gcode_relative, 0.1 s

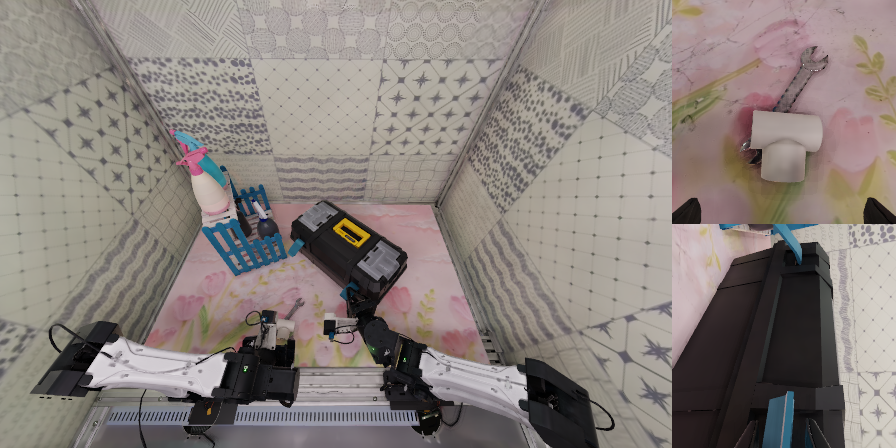R 213 -106 151, 89 40 -20, 25 -7 97, 24. L 101 110 92, 64 -5 -76, -7 -100 1, 88. Camera -47 -60 802, 64 -1 -77, 0 -100 0

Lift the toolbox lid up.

T1 G91 G1 X0.5 Y0.9 Z3.0 A0.6 B0.0 C0.4 S23.6
T2 G91 G1 X2.9 Y-0.4 Z-2.7 A-0.2 B0.0 C-0.1 S87.7
